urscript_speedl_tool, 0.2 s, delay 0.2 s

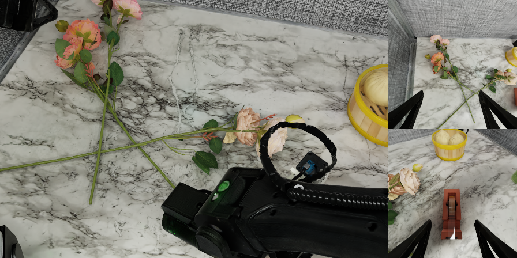R 148 617 297, 54 66 52, 70 -1 -71, 76. L -267 456 577, 39 70 60, 90 -16 -40, 93. Camera 711, 0 80 60, 100 0 0

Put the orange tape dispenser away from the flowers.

speedl(in_tool([-0.054, -0.005, 0.089, 0.00, 0.01, -0.01]), a=5) # right
rq_move(49) # right
speedl(in_tool([0.000, 0.000, 0.000, 0.00, 0.00, 0.00]), a=5) # left
rq_move(0) # left
